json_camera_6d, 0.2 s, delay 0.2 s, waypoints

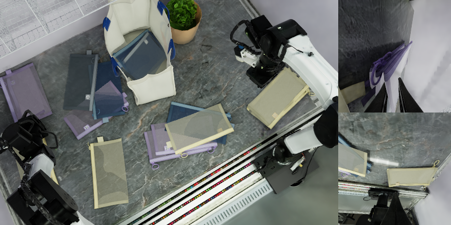R 293 -99 916, 9 36 93, 76 -63 17, 0. L -496 9 1010, -40 -61 68, -26 -63 -73, 20. Camera 1010, 0 -26 -97
{"right": {"position": [0.293, -0.099, 0.916], "rotation": [-0.645, -0.691, 0.326, 0.759, -0.628, 0.171], "gripper": 0.000}, "left": {"position": [-0.496, 0.009, 1.010], "rotation": [-0.876, 0.473, -0.093, -0.265, -0.634, -0.727], "gripper": 0.020}}

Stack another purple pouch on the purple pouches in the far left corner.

{"right": {"position": [0.293, -0.099, 0.915], "rotation": [-0.643, -0.691, 0.330, 0.760, -0.627, 0.170], "gripper": 0.000}, "left": {"position": [-0.491, 0.003, 1.006], "rotation": [-0.886, 0.452, -0.108, -0.246, -0.654, -0.715], "gripper": 0.021}}
